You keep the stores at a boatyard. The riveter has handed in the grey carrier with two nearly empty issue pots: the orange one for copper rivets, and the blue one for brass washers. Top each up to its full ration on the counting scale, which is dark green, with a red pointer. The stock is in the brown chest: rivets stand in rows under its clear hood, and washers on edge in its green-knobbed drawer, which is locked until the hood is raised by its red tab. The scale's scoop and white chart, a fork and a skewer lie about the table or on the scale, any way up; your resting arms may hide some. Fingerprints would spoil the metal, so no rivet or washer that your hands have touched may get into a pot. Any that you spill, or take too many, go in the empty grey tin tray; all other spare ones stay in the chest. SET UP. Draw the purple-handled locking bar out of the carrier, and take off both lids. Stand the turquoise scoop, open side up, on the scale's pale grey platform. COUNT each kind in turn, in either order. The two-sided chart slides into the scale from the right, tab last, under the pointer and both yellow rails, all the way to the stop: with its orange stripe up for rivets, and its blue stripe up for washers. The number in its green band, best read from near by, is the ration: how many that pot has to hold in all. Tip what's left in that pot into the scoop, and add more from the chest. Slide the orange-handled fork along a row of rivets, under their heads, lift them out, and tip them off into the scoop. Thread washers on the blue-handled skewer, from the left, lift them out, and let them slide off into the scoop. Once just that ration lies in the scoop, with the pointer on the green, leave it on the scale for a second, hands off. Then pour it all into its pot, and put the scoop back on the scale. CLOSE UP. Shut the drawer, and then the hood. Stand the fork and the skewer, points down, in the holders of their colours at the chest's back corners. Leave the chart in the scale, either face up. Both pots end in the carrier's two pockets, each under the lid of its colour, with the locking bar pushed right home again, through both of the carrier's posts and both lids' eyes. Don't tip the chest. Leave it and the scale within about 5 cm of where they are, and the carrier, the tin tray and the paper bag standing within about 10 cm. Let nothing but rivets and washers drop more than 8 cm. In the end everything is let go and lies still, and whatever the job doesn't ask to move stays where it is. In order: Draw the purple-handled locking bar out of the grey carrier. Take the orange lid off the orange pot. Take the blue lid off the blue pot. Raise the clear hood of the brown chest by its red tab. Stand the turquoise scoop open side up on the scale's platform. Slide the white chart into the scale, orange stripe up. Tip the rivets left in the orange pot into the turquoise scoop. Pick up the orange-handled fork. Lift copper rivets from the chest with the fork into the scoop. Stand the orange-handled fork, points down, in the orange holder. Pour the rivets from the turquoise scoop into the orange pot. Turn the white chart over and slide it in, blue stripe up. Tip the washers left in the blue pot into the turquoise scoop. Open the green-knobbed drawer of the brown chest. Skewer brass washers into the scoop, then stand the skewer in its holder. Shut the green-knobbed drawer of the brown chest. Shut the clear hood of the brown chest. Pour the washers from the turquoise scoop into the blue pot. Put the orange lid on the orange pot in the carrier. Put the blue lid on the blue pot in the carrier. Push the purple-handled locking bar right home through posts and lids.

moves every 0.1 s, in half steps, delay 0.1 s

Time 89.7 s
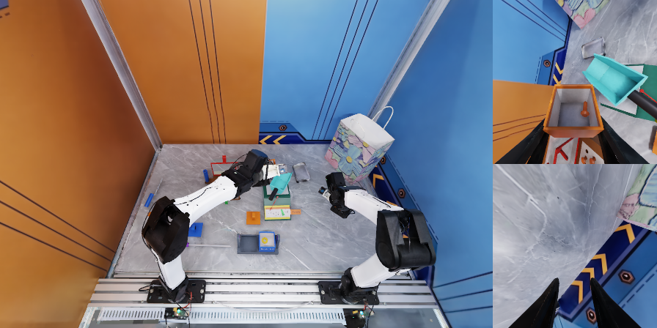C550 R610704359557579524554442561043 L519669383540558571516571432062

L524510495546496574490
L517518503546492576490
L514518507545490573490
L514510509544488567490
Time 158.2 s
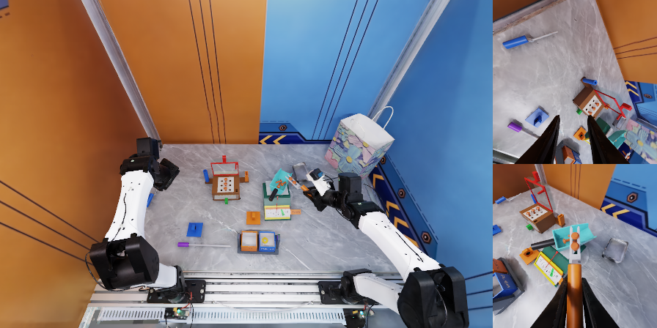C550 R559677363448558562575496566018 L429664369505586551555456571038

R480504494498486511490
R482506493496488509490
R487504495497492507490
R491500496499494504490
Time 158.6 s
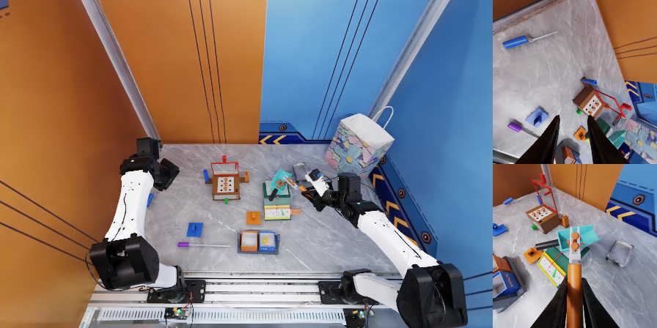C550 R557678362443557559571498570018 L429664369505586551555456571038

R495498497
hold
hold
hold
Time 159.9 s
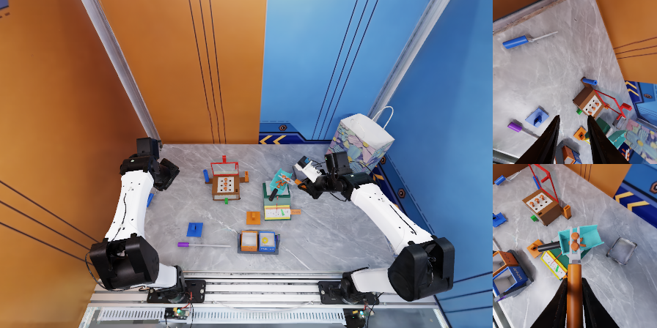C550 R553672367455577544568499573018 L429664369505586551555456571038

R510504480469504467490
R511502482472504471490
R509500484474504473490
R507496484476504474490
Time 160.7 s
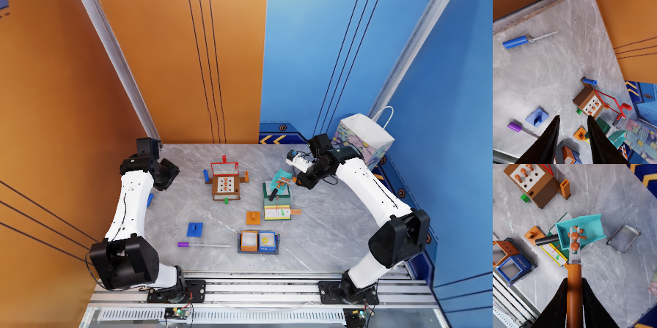C550 R551670369473592527568499573018 L429664369505586551555456571038

R505496483476504474490
R507494482476504474490
R508496480474504475490
R510496478474504473490
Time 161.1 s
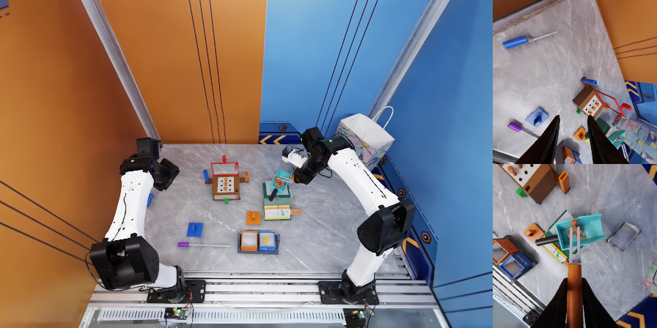C550 R549668371480596520568498574018 L429664369505586551555456571038

R513502475477504478490
R516506468482504481490
R520506467485504485490
R517502472489504488490
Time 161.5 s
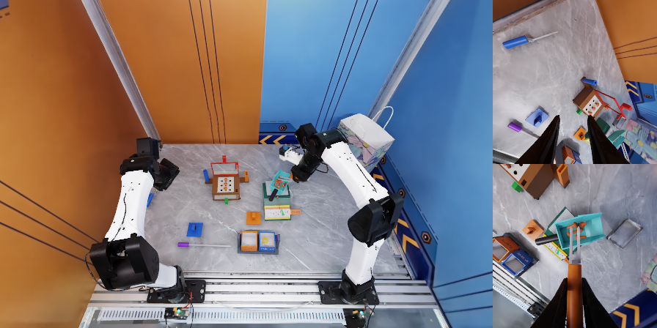C550 R549667371486598515568499573018 L429664369505586551555456571038

R514500477492504489490
R513500481492502489490
R509500484494502491490
R506500489495500495490
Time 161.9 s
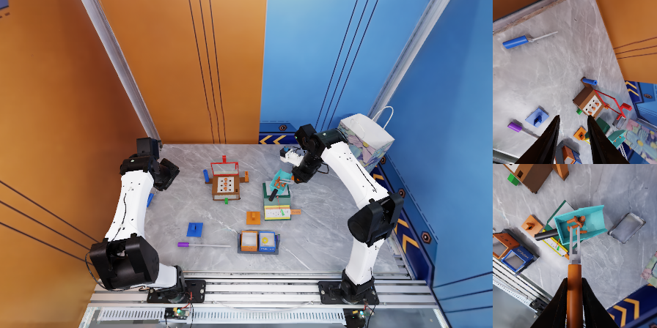C550 R550667369489599512569499573018 L429664369505586551555456571038

R503504493
R502504498
hold
hold
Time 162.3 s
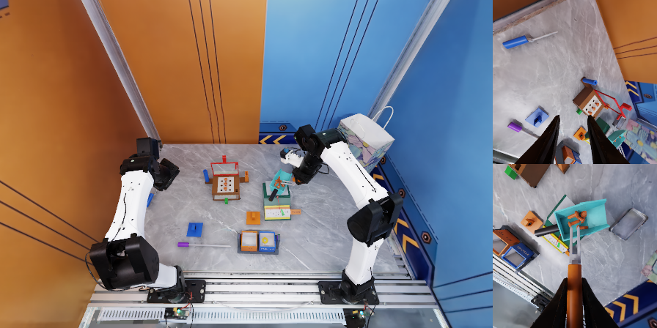C550 R551668368491599510569499572018 L429664369505586551555456571038

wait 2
R498472500
R496446501502502502490
R463456489509512504490
R435484470511520506490
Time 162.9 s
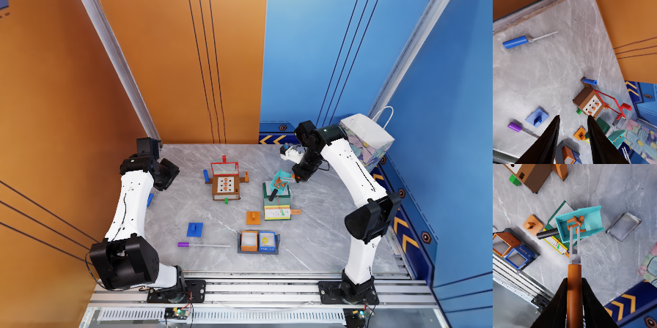C550 R549663370489598514570497572018 L429664369505586551555456571038

R394524450516532509490
R367532455530542516490
R355528468544552524490
R348520484553560528490
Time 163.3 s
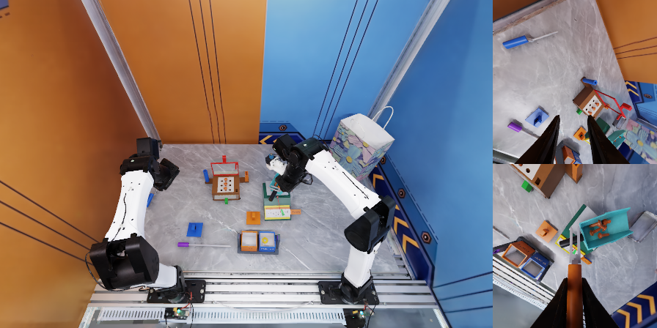C550 R529671357491598518577495564017 L429664369505586551555456571038

R348522494555564532490
R346522496555566532490
R349528498553568532490
R349540500551568531490
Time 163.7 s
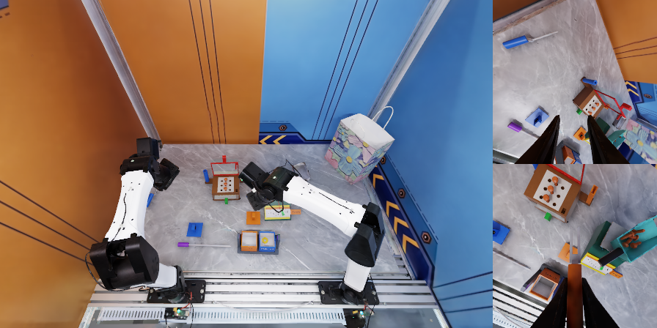C550 R507676350489591539588491547017 L429664369505586551555456571038

R353544499549568529490
R357532498551566532490
R393524515545556530490
R433524530537546523490
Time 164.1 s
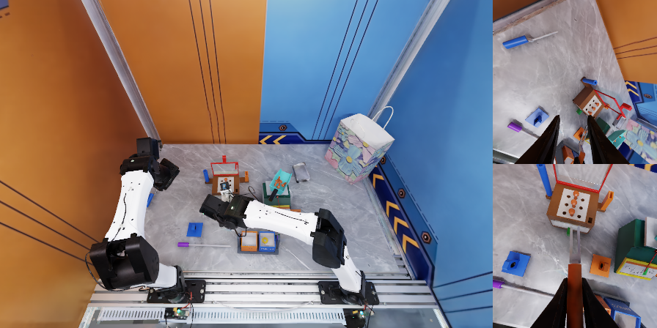C550 R481688345493581558597492522018 L429664369505586551555456571038

R479522549526534515490
R503518565520526510490
R510504551516516507490
R508496539513510505490
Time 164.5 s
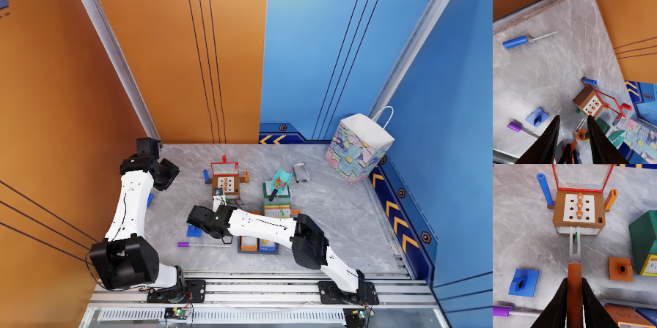C550 R475694347497576565600497508018 L429664369505586551555456571038

R507498523511506502490
R507500515510506500490
R509500515510506498490
R509500513508504498490
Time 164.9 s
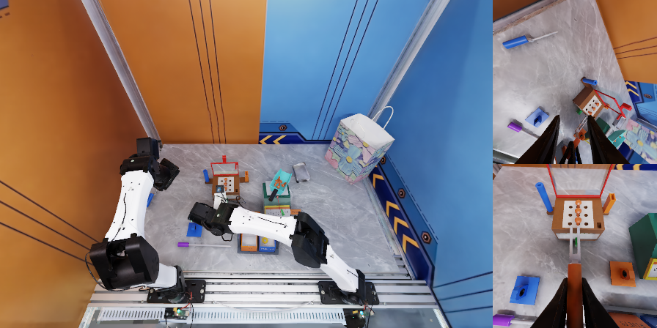C550 R475693350496574567600499506018 L429664369505586551555456571038

R508500511506504499490
R506500509
R504496507
R503498505
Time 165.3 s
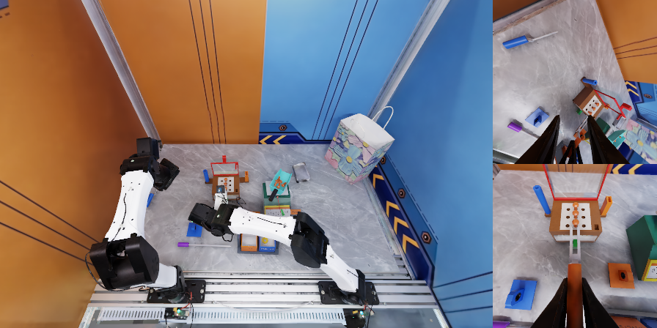C550 R476694351498573569600498505018 L429664369505586551555456571038

hold
hold
hold
hold
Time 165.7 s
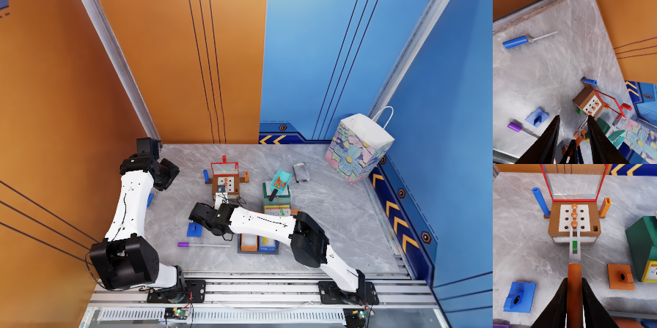C550 R476694351498572569600498504018 L429664369505586551555456571038

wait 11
R498506500
R498516500
R498524502
R497526505
R495518505
R495510503
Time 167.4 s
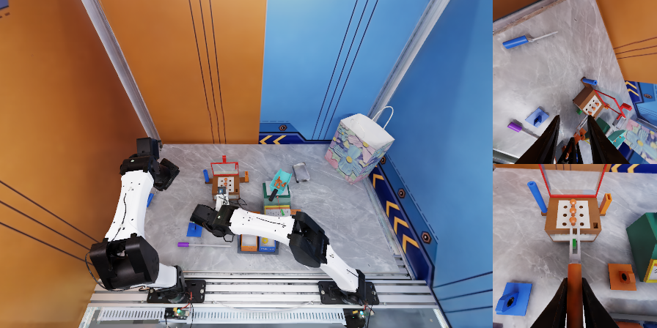C550 R477697351499572569600498504018 L429664369505586551555456571038

R494508501
R496508501
R496508501
R496508501
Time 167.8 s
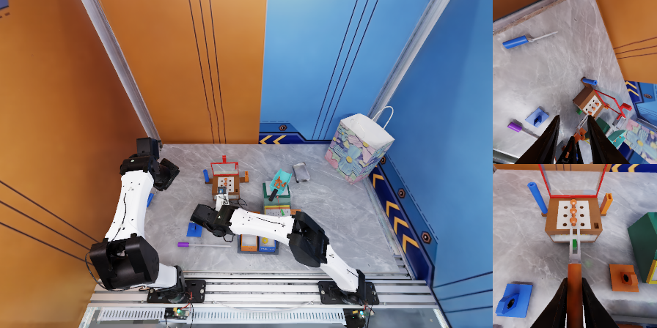C550 R476697352498572569600499504018 L429664369505586551555456571038

R498508500
R498508500
R500508500
R500508500
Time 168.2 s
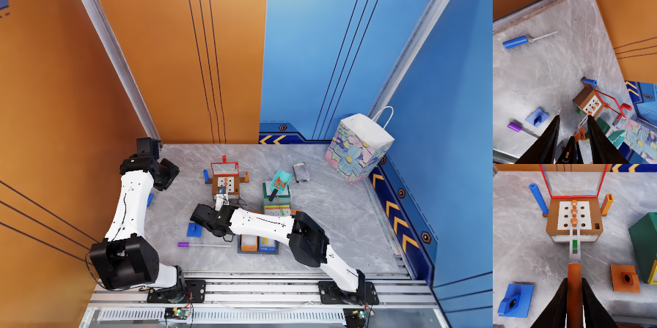C550 R476697352498572569600499504018 L429664369505586551555456571038

R500508500
R500508498
R500508498
R500506500
R500504500
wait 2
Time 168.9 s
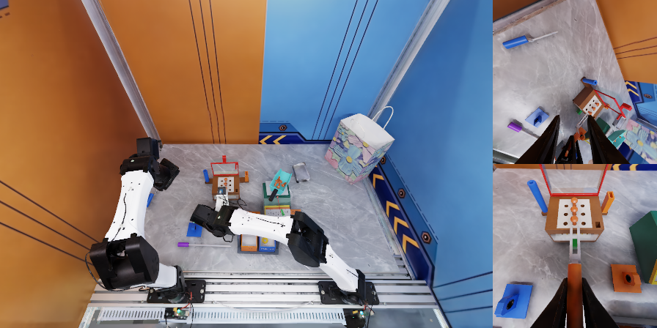C550 R476698352498572569600499504018 L429664369505586551555456571038

hold
R499498506
R498498513
R499498516
R498498519
R498498519
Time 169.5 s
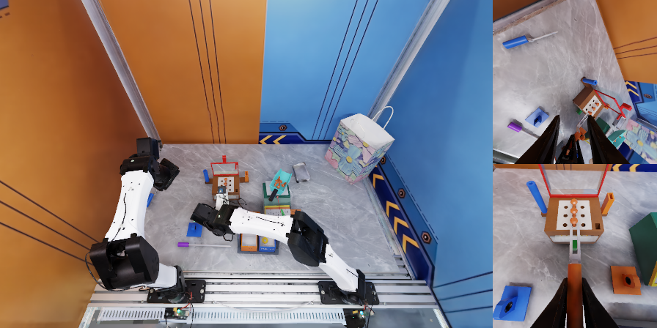C550 R476698353498572569600498504018 L429664369505586551555456571038

R495498517
R495498517
R496496521
R496496521
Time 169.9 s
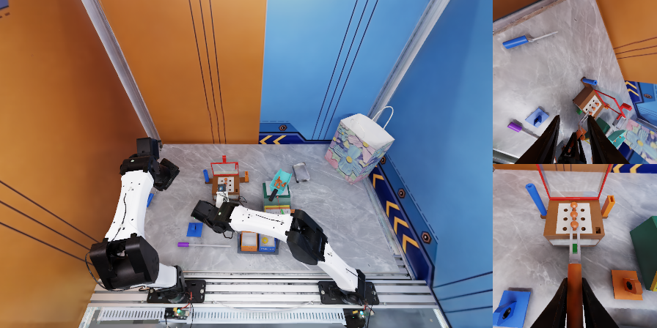C550 R476698356498572569600498504018 L429664369505586551555456571038

R497496517
R498498509
R498496502
R498496502
